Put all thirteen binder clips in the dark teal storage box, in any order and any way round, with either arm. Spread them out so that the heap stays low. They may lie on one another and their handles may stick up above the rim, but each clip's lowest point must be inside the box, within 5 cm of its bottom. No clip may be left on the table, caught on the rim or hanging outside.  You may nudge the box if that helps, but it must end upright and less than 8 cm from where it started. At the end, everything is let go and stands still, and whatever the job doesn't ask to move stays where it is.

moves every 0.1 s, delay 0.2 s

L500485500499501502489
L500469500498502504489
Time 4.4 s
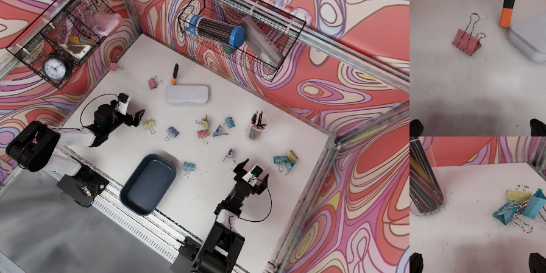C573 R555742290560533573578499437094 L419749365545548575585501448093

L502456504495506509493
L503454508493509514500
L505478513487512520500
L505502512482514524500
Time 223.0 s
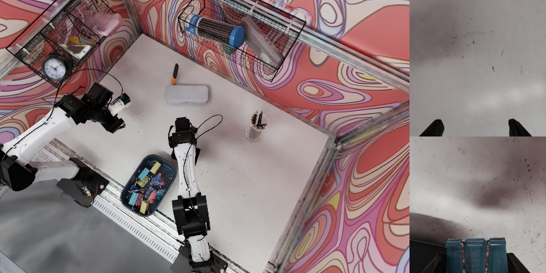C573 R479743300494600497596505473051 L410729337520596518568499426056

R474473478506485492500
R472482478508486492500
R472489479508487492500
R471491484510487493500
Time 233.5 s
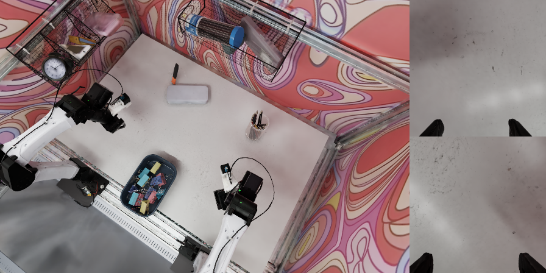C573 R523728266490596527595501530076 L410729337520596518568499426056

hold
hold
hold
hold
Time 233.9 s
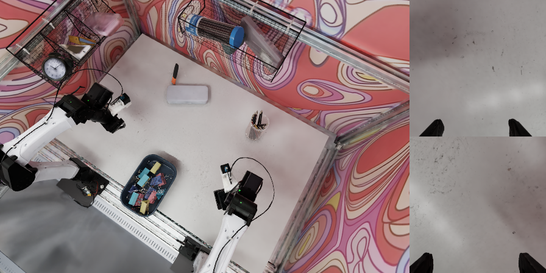C573 R523728266490596527595501530076 L410729337520596518568499426056

hold
hold
hold
hold
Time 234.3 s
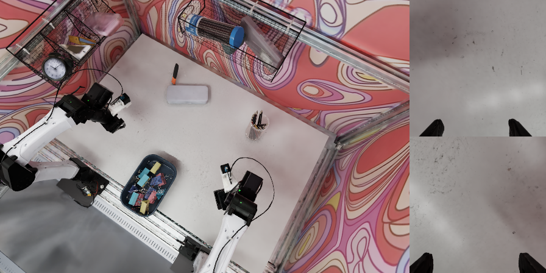C573 R523728266490596527595501530076 L410729337520596518568499426056

hold
hold
hold
hold
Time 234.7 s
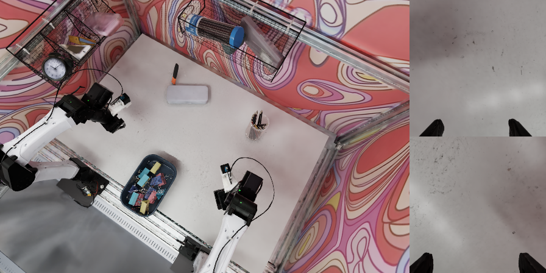C573 R523728266490596527595501530076 L410729337520596518568499426056

done
